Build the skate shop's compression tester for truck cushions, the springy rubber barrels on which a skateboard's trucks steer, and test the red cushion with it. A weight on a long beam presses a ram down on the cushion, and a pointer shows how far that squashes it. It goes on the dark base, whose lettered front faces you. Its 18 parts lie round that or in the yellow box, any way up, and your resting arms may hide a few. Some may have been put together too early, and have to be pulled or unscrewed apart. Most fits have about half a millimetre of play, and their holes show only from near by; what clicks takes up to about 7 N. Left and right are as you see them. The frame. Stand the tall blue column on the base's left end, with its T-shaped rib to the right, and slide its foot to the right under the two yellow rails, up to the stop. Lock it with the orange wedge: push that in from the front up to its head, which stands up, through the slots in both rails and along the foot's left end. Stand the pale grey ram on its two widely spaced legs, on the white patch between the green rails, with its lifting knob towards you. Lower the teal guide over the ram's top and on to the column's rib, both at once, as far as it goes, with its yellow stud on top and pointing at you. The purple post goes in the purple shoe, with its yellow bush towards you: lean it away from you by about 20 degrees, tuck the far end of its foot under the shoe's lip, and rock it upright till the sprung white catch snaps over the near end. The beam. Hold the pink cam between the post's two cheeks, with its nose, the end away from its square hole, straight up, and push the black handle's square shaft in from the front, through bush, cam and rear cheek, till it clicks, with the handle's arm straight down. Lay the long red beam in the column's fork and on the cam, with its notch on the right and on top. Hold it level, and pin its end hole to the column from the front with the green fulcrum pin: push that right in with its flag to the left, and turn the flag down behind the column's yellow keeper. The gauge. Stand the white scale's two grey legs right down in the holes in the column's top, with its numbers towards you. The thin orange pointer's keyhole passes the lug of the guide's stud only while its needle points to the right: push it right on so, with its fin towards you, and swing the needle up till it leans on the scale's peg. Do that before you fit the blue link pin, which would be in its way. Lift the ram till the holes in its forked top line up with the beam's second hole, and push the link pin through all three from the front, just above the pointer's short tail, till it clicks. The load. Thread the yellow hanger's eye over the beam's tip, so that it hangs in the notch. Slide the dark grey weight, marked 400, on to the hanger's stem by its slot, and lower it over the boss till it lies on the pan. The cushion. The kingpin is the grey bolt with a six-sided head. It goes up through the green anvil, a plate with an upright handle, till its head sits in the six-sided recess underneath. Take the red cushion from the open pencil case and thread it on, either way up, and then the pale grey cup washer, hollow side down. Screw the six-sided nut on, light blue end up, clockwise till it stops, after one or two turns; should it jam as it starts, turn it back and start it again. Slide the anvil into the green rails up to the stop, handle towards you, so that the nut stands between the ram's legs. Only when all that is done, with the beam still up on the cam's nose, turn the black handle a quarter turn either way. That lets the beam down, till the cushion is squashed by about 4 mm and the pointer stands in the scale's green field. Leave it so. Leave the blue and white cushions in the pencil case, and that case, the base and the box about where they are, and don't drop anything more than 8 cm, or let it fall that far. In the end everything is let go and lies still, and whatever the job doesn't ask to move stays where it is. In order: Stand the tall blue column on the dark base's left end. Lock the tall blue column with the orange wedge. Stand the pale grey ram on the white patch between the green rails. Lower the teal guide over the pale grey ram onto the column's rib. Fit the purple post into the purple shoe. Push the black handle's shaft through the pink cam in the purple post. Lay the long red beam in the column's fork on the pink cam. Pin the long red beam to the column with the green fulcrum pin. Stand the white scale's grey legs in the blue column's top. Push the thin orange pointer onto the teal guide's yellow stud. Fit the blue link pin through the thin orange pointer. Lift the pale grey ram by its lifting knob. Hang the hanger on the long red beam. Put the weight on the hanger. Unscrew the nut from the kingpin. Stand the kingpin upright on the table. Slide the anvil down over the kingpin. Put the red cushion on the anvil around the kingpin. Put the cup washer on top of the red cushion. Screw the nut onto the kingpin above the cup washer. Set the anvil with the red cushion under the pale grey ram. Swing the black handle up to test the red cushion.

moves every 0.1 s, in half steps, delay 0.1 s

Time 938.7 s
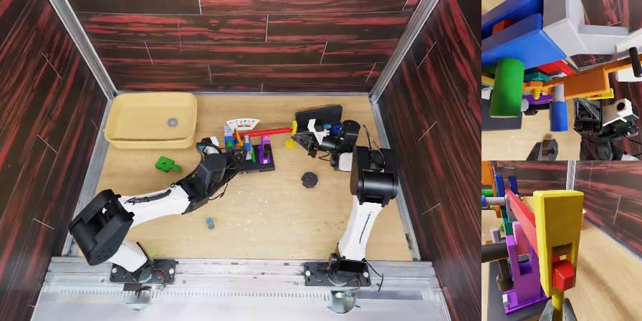C562 R543717390407506536535496593008 L500704366556533576546411504030

hold
hold
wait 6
R494502500500502503500
R490504498500506506500
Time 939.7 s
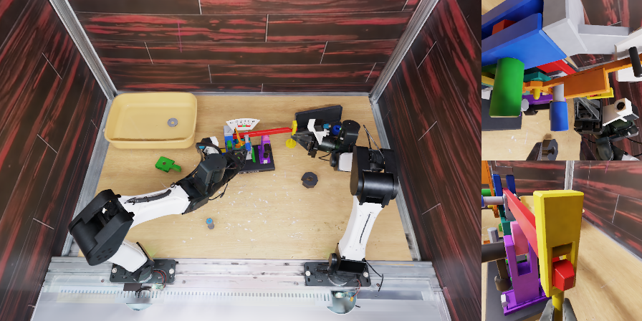C562 R543717390407506537537496593008 L500704366556533576546411504030

R489504500500508508500
R484504501501508510500
R489506502501506507500
R490510504
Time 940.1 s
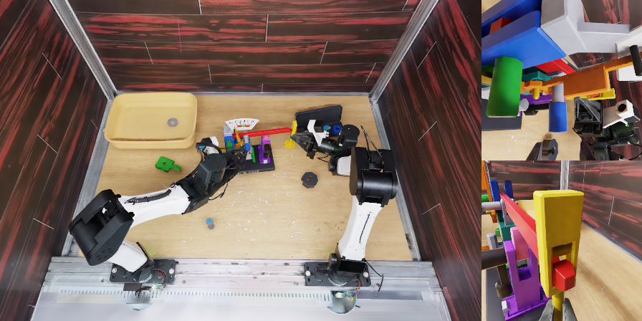C562 R542716389409503541541497591008 L500704366556533576546411504030

R490514504
R490520504
R490526504
R490528504
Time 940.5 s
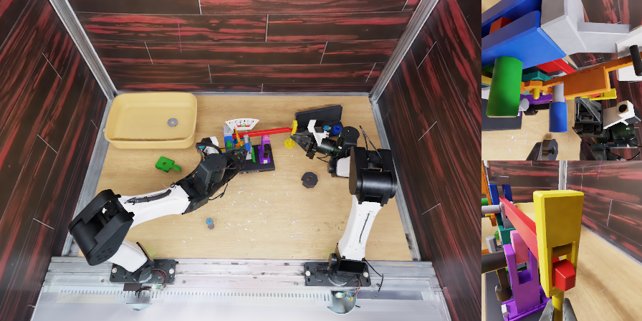C562 R542716389409502541541498591008 L500704366556533576546411504030

R490528504
R490526504
R491526502
R491526502
